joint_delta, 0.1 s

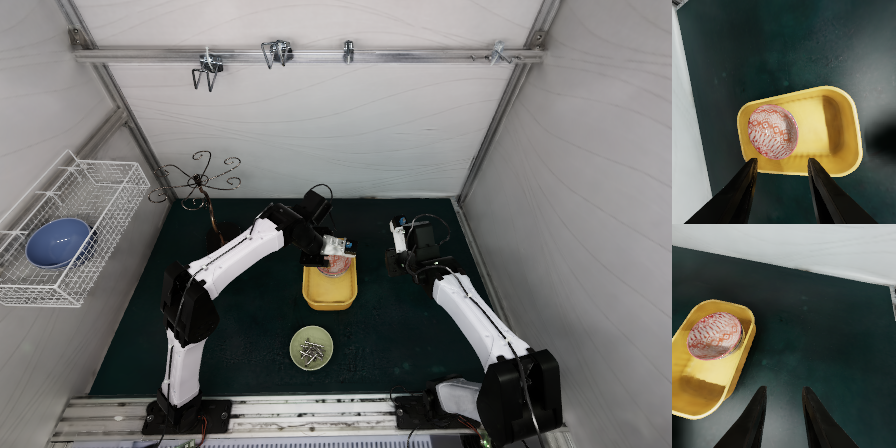R joints 13 72 55 -30 -1 0, 352 -227 178, 67 16 -72, 22 -97 0, 37. L joints -40 118 114 -60 10 61, 358 -39 173, 21 -41 -89, -94 17 -30, 49. Camera -136 -46 883, 65 -2 -76, -2 -100 1

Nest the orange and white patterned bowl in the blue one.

R500500500500500500501 L499503502503499501501
